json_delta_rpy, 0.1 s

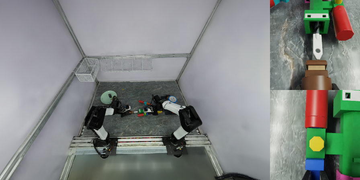R 246 -105 42, -4 51 -86, 99 12 2, 12. L 266 102 30, 9 -85 -52, -99 -12 3, 31. Camera -108 38 889, 62 0 -78, -2 -100 -1

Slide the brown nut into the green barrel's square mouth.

{"right": {"grip": 0.00}, "left": {"position": {"x": -0.5, "y": -1.8, "z": 0.2}, "rotation": {"roll": 0.1, "pitch": 0.0, "yaw": 0.5}, "grip": 0.00}}
